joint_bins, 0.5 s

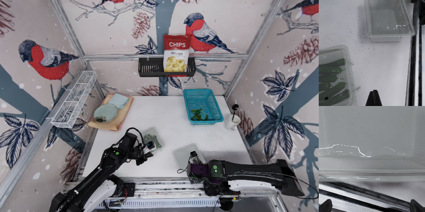R joints 78 57 34 -60 14 60, 70 -161 64, 25 7 -97, 31 -95 1, 89. L joints -28 51 31 -33 37 34, 156 107 125, 14 -74 -65, -97 -23 6, 0. Camera -107 60 898, 64 -1 -77, -2 -100 0

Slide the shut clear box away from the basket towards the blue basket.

120 129 117 142 127 119 236 128 128 128 129 128 128 0
